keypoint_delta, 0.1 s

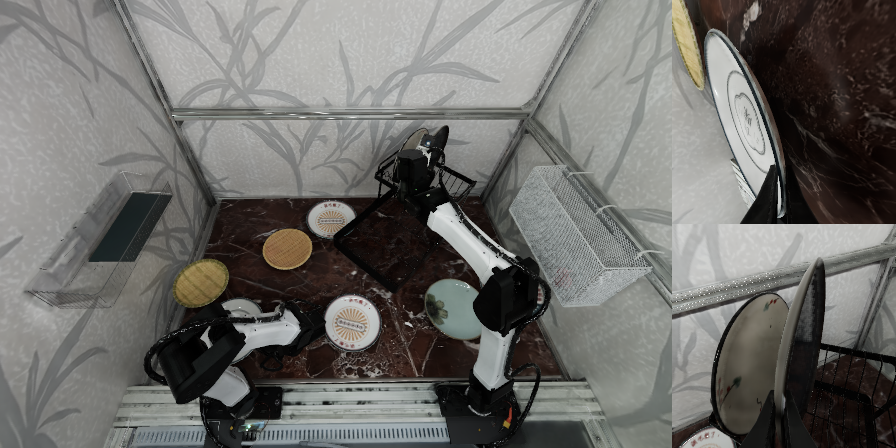R 234 538 672, 31 23 92, 93 13 -34, 7. L -226 848 267, -66 71 25, 67 71 -24, 5. Camera 883, 0 77 64, 100 0 0

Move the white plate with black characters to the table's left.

R504517497505492499493492504 L501469501496497499504504496
